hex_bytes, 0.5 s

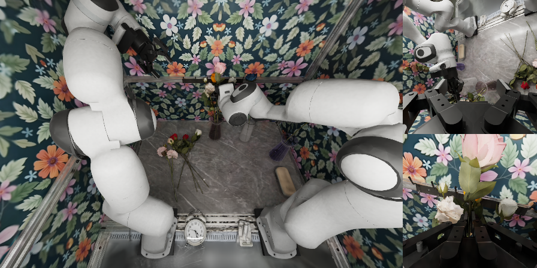R 102 485 691, -12 26 96, 98 -15 16, 4. L -158 312 583, 64 70 -30, -74 68 0, 85. Camera 916, 0 79 61, 100 0 0

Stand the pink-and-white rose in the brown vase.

5A486B8F48397898D0FFF800800800800800800003
